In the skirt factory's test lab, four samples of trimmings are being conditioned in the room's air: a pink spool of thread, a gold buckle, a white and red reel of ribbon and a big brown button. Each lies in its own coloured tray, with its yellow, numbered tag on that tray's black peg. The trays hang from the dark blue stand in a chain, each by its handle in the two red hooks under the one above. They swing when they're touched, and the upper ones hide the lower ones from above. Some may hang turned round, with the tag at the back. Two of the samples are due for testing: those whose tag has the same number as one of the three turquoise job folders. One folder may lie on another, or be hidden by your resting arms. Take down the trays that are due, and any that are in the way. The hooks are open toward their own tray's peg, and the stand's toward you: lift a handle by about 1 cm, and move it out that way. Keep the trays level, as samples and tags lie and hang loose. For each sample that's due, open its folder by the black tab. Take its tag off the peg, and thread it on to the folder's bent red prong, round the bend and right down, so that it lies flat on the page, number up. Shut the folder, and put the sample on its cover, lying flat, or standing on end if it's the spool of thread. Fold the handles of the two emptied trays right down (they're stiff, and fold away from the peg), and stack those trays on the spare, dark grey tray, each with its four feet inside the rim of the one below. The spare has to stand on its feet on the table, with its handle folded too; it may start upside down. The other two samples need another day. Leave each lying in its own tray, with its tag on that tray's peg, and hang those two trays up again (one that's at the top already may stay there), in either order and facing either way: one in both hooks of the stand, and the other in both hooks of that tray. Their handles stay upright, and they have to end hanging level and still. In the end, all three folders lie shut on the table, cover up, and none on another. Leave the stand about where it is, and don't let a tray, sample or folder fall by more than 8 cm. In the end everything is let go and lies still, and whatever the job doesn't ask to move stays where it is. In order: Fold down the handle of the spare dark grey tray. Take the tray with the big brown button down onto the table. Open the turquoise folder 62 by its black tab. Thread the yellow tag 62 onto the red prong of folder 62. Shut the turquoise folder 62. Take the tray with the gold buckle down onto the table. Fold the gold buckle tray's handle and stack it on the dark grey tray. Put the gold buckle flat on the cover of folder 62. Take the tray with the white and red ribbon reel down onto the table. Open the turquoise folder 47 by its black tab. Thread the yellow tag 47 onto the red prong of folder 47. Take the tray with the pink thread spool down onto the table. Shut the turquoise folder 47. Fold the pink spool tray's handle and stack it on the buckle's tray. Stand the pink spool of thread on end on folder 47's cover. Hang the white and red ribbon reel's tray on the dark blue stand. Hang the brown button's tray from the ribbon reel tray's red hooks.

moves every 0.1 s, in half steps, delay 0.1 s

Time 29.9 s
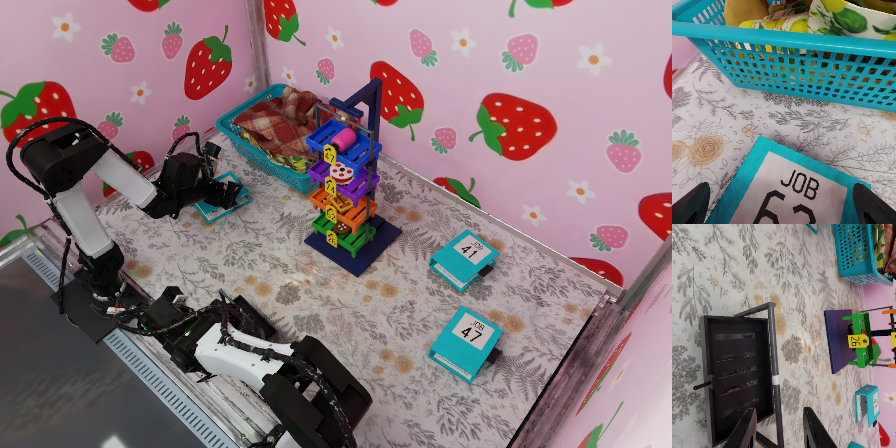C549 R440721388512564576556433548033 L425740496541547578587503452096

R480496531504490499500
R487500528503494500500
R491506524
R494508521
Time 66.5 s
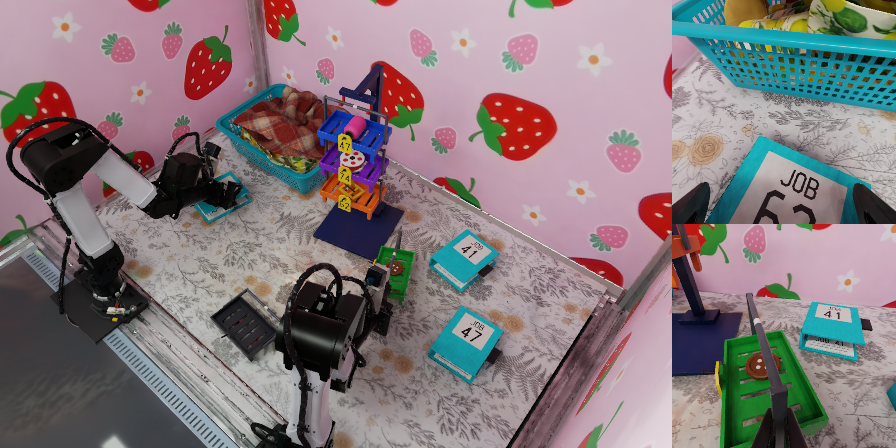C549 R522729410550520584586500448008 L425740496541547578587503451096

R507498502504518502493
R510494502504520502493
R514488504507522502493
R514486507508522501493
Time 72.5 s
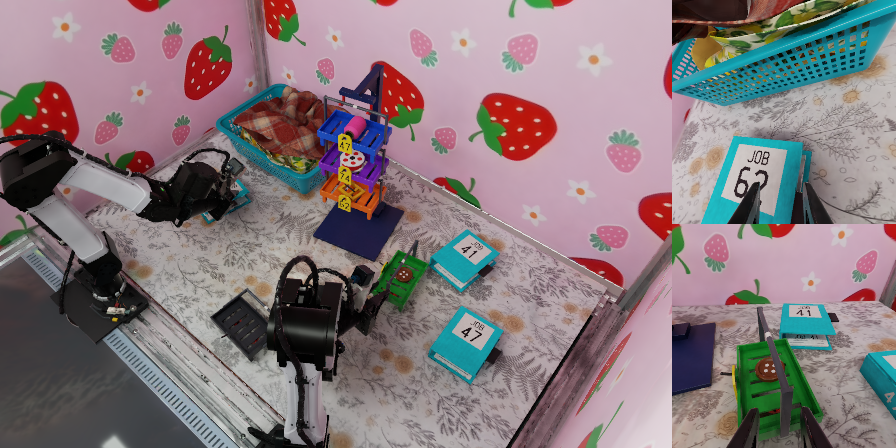C549 R519725409570515570571502429029 L432734479538551577564545438029

R504506489 L499500463522510552500
R503506492 L498504470522508550500
R502498496 L491508484517502541500
R502494496 L483514499512500529500
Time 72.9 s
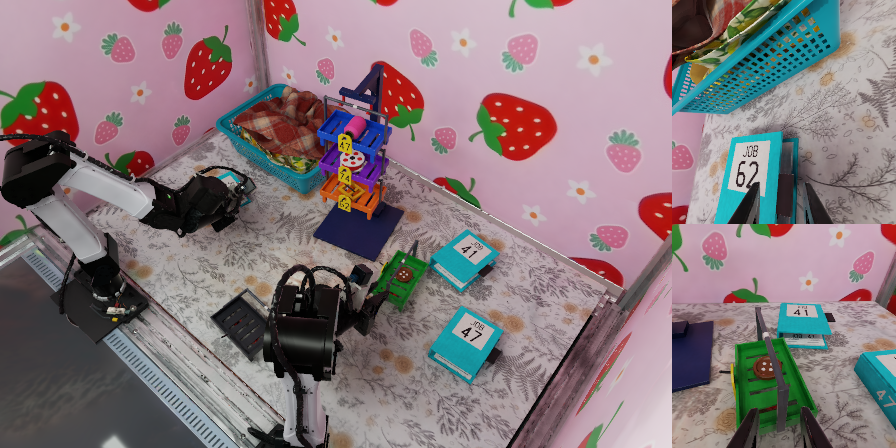C549 R519726408570518569570500428029 L434734472534552579548562438029

R502494496 L479514513509496519500
R501492499 L479514516508496515500
R500490500 L481518514505498512500
R501490501 L479520516504498510500
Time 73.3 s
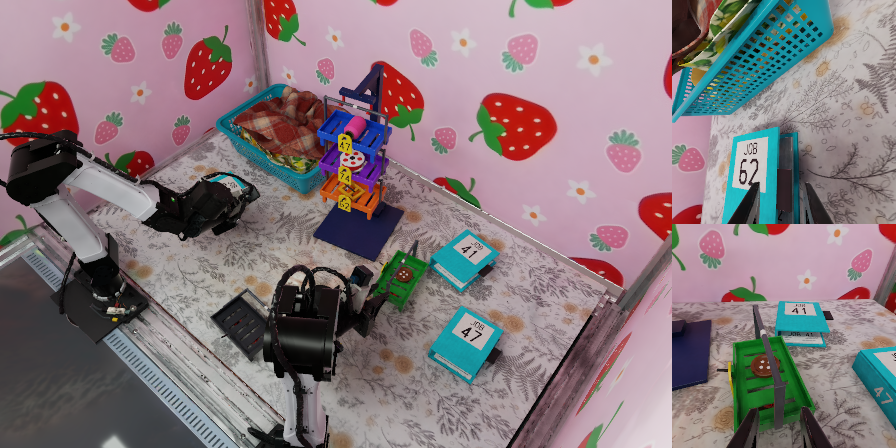C549 R519727407571518568569501428029 L434735472532552579543567439029

R501494501 L479520516505498509500
L482522513504498507500
L487518509502500506500
L490512506
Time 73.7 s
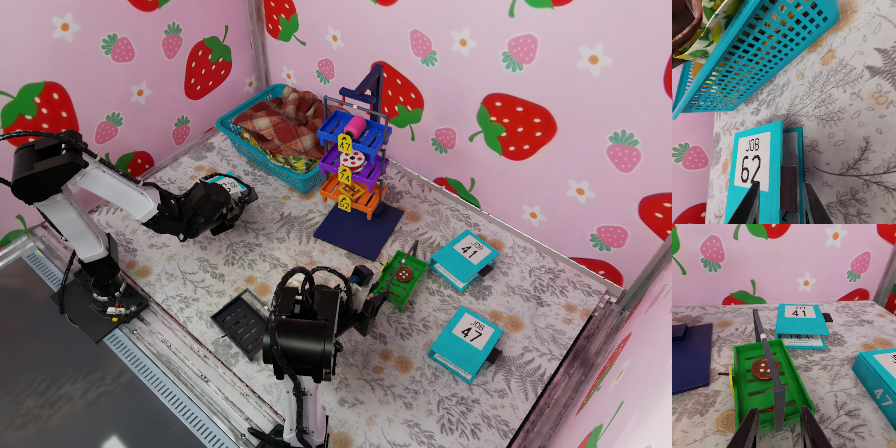C549 R519726407571517568569502428029 L432738474530551581541569441029

L493508504
L491508502
L491510502
L490512501
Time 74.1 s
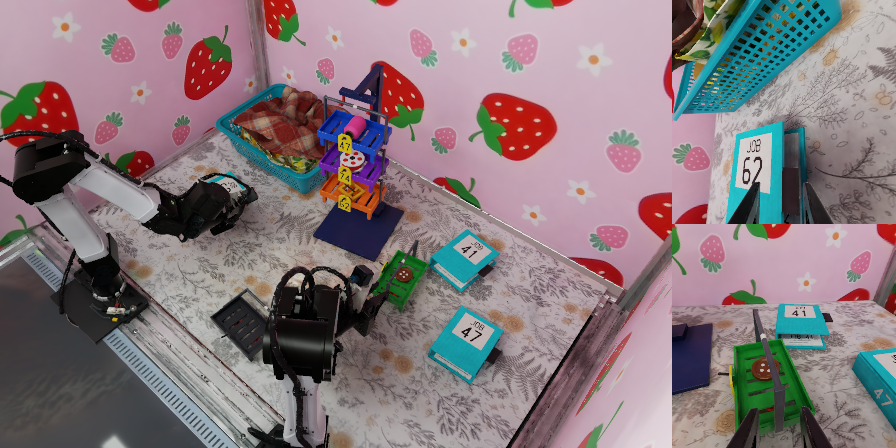C549 R519726407571517568569502428029 L431738475530550581541570441029

L493510501
L496506501
hold
hold
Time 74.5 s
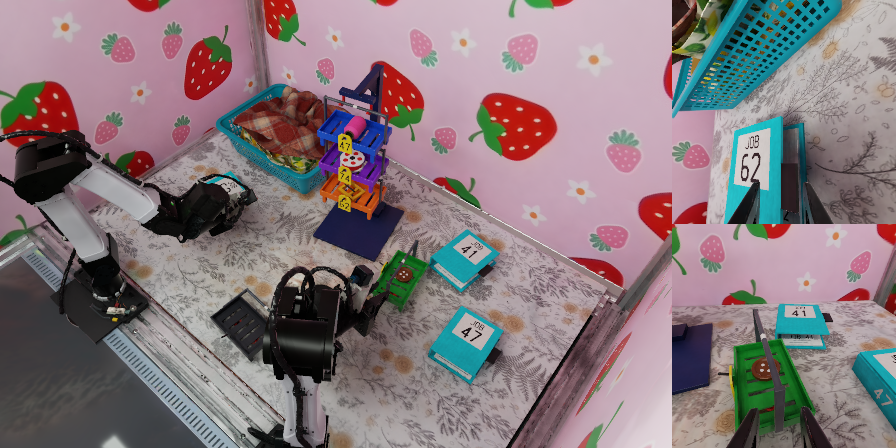C549 R519726407571517568569502428029 L431739475529551581540570441029

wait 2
L493512507
L486524515
L482532522
L486528523500500497500
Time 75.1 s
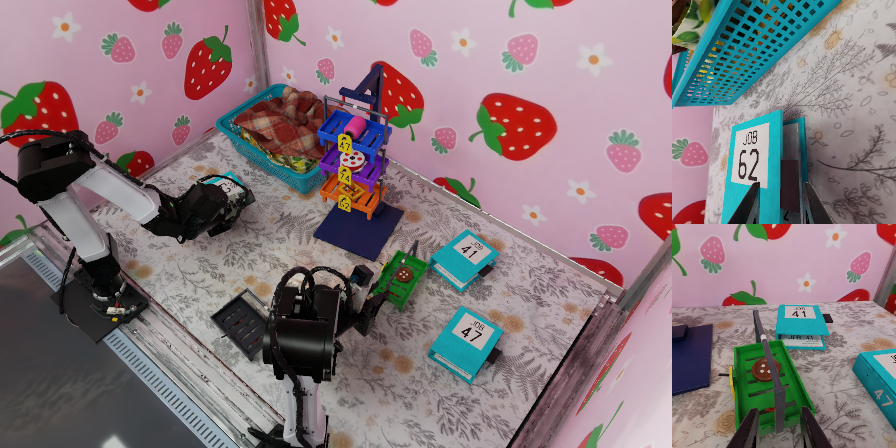C549 R519725408571517568569502428029 L428742476528552581540570441029

L497510521500500494500
L503496519499502490500
L505470514497502487500
L502454511491502487500
